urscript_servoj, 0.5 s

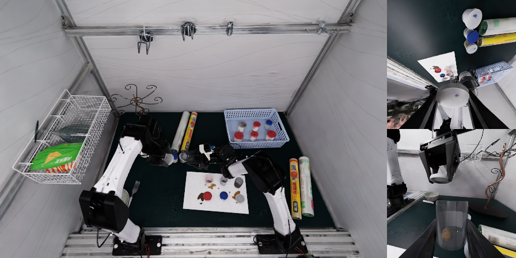R joints 32 132 64 79 -61 7, 342 86 139, -6 99 11, 100 6 6, 45. L joints -11 92 92 -79 24 -86, 302 180 207, 8 -43 -90, 95 -24 20, 53. Camera -83 62 905, 62 0 -78, -1 -100 -1
servoj([0.5592, 2.3015, 1.1250, 1.3871, -1.0619, 0.1192]) # right
rq_move(132) # right
servoj([-0.1874, 1.6087, 1.5974, -1.3760, 0.4234, -1.5001]) # left
rq_move(111) # left

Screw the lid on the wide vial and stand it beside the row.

rq_move(168) # right
servoj([-0.3327, 1.7725, 1.7724, -1.3055, 0.4208, -1.7078]) # left
rq_move(127) # left
